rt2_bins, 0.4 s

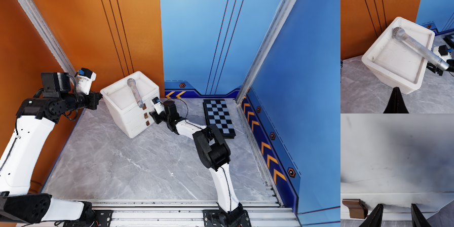R 528 45 123, 64 68 -36, 72 -69 -2, 41. L 411 247 363, 79 -27 -55, -32 -95 0, 0. Camera -58 -63 795, 65 0 -76, 0 -100 -1

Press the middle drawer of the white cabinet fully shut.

0 128 128 127 128 128 128 143 128 128 128 128 128 128 254
